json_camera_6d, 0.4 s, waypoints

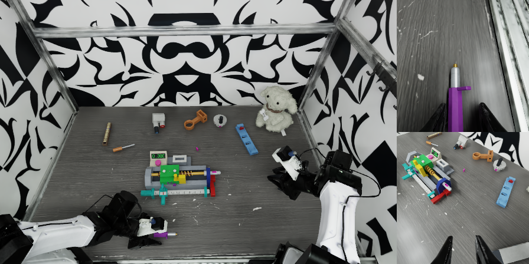R 240 137 751, -58 -4 81, 68 -58 46, 27. L -136 355 803, 72 46 53, -1 77 -64, 37. Camera 861, 0 -64 -77
{"right": {"position": [0.240, 0.137, 0.751], "rotation": [-0.445, -0.817, -0.367, 0.678, -0.575, 0.458], "gripper": 0.027}, "left": {"position": [-0.136, 0.355, 0.803], "rotation": [0.697, -0.453, -0.555, -0.013, 0.766, -0.642], "gripper": 0.037}}

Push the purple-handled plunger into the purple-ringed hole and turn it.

{"right": {"position": [0.240, 0.137, 0.751], "rotation": [-0.445, -0.817, -0.368, 0.678, -0.575, 0.458], "gripper": 0.027}, "left": {"position": [-0.137, 0.351, 0.808], "rotation": [0.713, -0.454, -0.534, 0.018, 0.773, -0.634], "gripper": 0.038}}
